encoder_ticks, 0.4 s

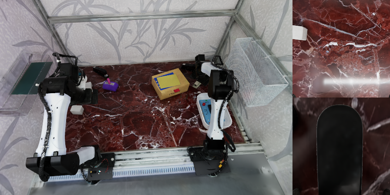R joints -6 133 102 -39 17 38, 513 -395 18, 30 -31 -90, -73 -69 0, 85. L joints 1 66 83 -85 0 0, 222 304 268, 38 0 -92, -1 -100 -1, 93. Camera -199 32 872, 57 -2 -82, -6 -100 -2
1984,3557,3203,1600,2237,2486,85,2058,2802,2998,1082,2044,2049,93

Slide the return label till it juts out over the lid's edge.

1984,3539,3248,1506,2234,2487,85,2058,2802,2998,1082,2044,2049,93
